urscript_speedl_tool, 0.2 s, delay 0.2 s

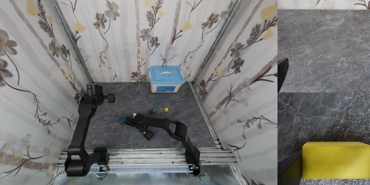R 46 871 319, 22 96 15, 67 -3 -74, 56. L -245 603 465, -1 64 77, 100 0 1, 86. Camera 894, 0 77 63, 100 0 0

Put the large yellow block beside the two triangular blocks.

speedl(in_tool([0.023, 0.006, -0.067, 0.00, 0.01, -0.03]), a=5) # right
rq_move(108) # right
speedl(in_tool([0.000, 0.000, 0.000, 0.00, 0.00, 0.00]), a=5) # left
rq_move(0) # left
